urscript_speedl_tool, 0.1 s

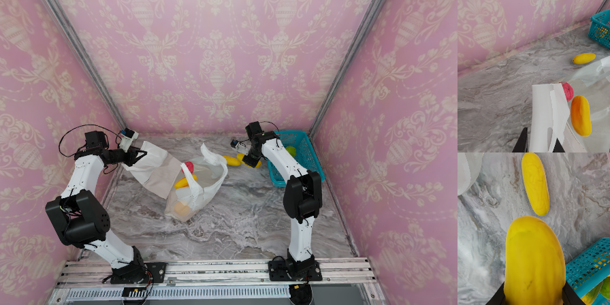R 101 735 551, -14 94 32, 50 -21 84, 41. L -386 660 541, 55 55 62, 79 -11 -60, 17. Camera 880, 0 77 63, 100 0 0

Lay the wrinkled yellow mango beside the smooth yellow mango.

speedl(in_tool([0.038, 0.092, 0.111, -0.04, -0.06, 0.15]), a=5) # right
rq_move(157) # right
speedl(in_tool([0.000, 0.000, 0.000, 0.00, 0.00, 0.00]), a=5) # left
rq_move(221) # left
